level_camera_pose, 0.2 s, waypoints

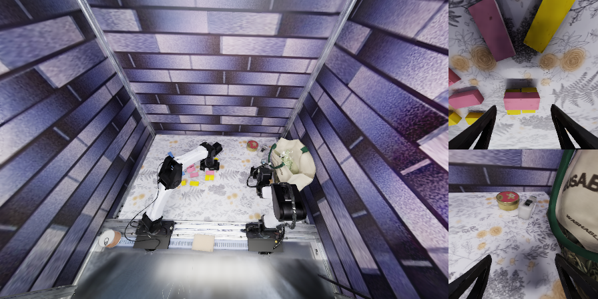R 270 815 489, 19 43 88, 98 -7 -18, 94. L -84 842 486, 0 100 0, 100 0 -2, 84. Camera 894, 1 78 63, 100 -2 0
R568704372519543588598493482094 L479710372500600500600500498084

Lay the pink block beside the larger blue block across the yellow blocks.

L465704369499600499600501499084
